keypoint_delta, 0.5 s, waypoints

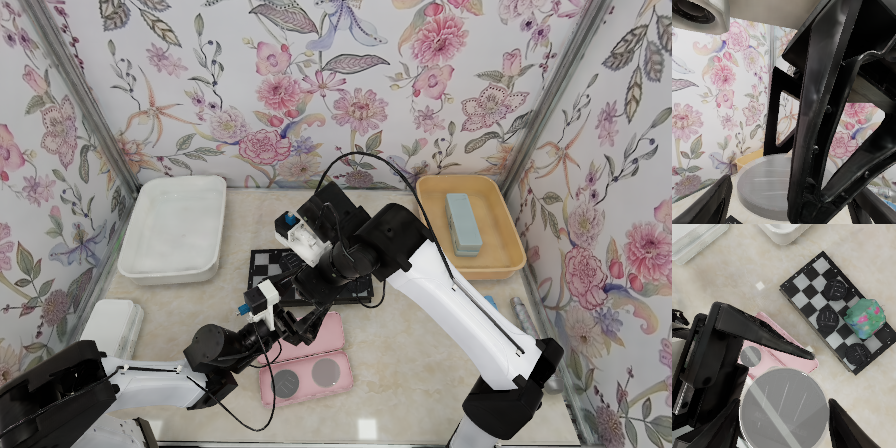R -29 584 364, -40 87 29, 60 0 80, 63. L -32 609 362, 75 -37 55, 59 -1 -81, 82. Camera 898, 1 77 64, 100 -1 0

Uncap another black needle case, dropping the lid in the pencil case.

R499500500511501511493500488 L500498500498501504502499496
